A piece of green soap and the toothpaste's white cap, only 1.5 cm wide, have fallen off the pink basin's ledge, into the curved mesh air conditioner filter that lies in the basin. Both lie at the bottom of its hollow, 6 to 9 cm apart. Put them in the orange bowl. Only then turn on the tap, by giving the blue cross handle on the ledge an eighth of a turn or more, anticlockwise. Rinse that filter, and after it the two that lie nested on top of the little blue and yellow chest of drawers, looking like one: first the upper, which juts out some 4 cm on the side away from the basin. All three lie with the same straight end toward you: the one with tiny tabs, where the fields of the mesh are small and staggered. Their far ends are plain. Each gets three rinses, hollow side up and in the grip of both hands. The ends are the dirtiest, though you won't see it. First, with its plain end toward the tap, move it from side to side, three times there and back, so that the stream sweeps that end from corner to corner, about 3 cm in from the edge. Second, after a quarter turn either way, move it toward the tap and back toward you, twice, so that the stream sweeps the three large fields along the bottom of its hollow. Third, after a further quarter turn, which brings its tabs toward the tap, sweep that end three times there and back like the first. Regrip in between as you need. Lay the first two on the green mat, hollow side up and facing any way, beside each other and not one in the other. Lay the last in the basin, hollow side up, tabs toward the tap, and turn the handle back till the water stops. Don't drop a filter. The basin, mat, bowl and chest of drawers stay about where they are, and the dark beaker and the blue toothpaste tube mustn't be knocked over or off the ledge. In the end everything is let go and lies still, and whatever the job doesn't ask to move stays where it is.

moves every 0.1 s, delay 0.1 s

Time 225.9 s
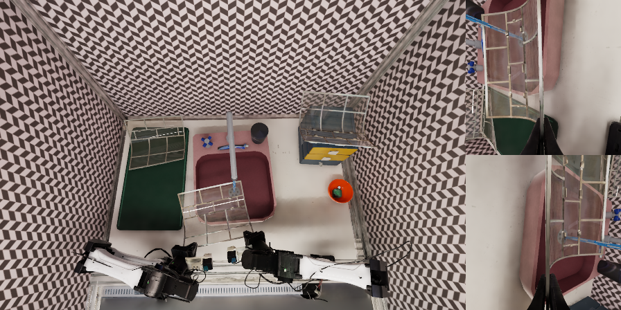C571 R505747259457573553483436575001 L459747248536570562515561422002

R490498503 L491492499502498499499
R492497504 L494492501502498498499
R494497505 L496492503502498498499
R495497505 L497491504502499498499
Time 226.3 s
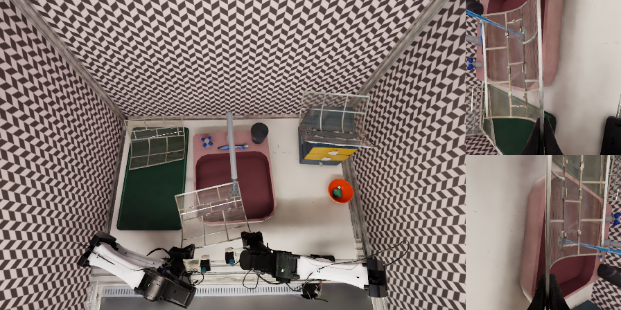C571 R503747258456573552482436575001 L458747247535570562516561422002

R496497505 L497491504
R496497505 L498491504
R497497504 L499492504
R498498503 L500494503502499498499
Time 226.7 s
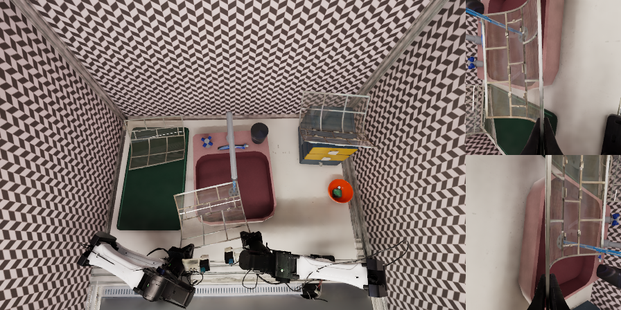C571 R503746259455572552483435574001 L457746247534570562515561422002

R499499503 L501496503502499497499
R500500502 L501497502
L502498501
L503498501
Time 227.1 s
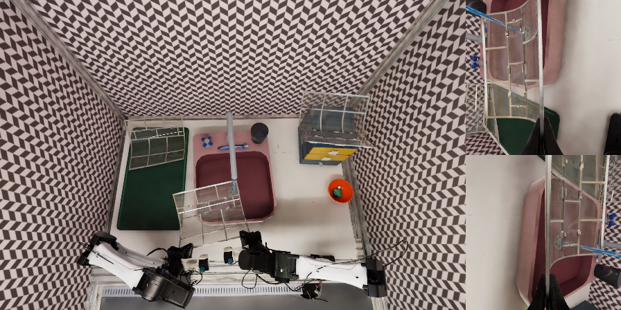C571 R502746259455571554483434573001 L456746248534570563515562423002

R501502501 L503498501
R501502500 L503498501
R501502500 L503498500
R501502500 L503498500
R502502500 L503499501
R502502500 L503499501
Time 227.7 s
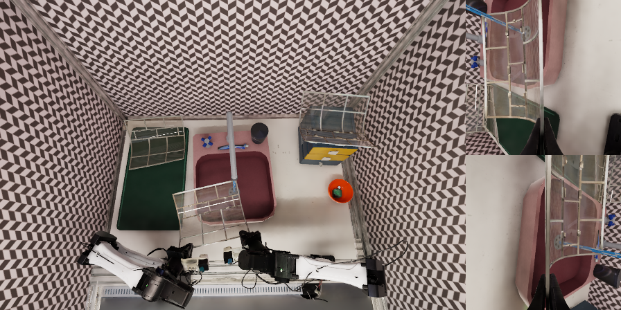C571 R502746259454571554484434573001 L456745248534569563516562423002

R502502500 L503499500
R502502500 L504499500
R502502500 L503499500
R501502500 L503499500
R502502500 L503499500
R501502500 L503499500
R501502500 L503499500
R516502503499502499499 L516498507500502499499
R530503506499505500499 L529498514500505500499
R537504507499506500499 L538498516499508500499
R543507503498506500499 L544500513498511501499
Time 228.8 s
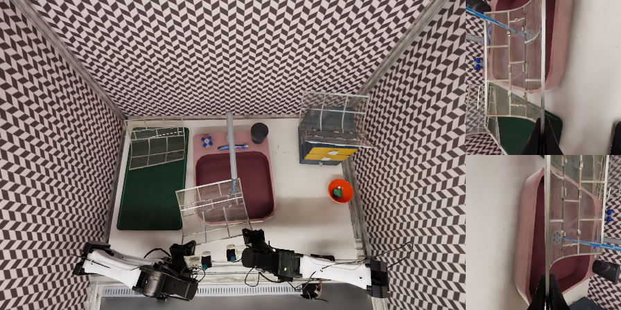C571 R506745262456570556486433573001 L460744251535568564517563424002

R546508501497507500499 L547501511497512501499
R544509498496506500499 L546502508497511500499
R545509495495507499499 L547503506496512500499
R545509493495507499499 L546502505496512500499
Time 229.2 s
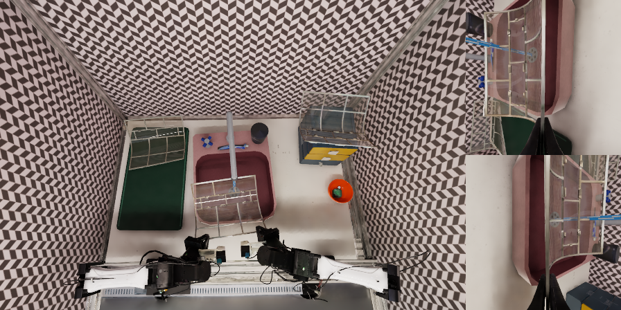C571 R519744264459569560492432573001 L473744257538567563511565425002

R542509493495507500499 L543502503495511500499
R543509491496507500499 L544500502495512500499
R543508489496508500499 L545500500495512500499
R539507489496507500499 L541502499495512501499
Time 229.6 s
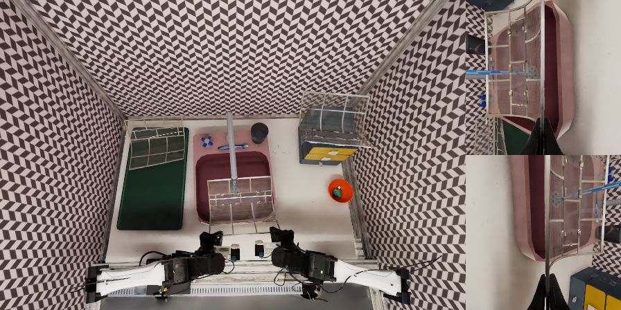C571 R533745263463569562497433574001 L486744260542567561504565424002

R540507487496508500499 L542502496495512500499
R541506484496508501499 L543502494494512500499
R539507484496508502499 L541502493494512501499
R513506493496503501499 L514503493494507500499
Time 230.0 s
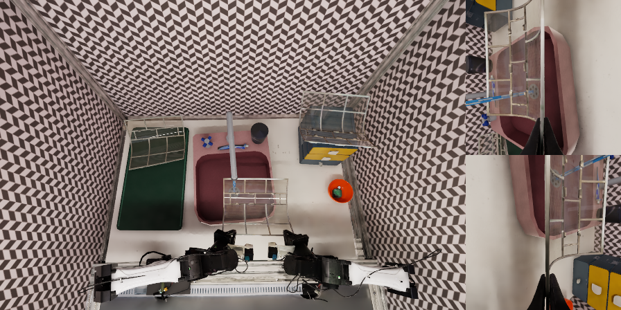C571 R546745260468569565503432574001 L499744260546567558498566425002

R486504502497498501499 L487503493494502500499
R468503505497495501499 L471503493494499500499
R458503505497492501499 L461503490494497500499
R454504505498491501499 L458504488493496500499
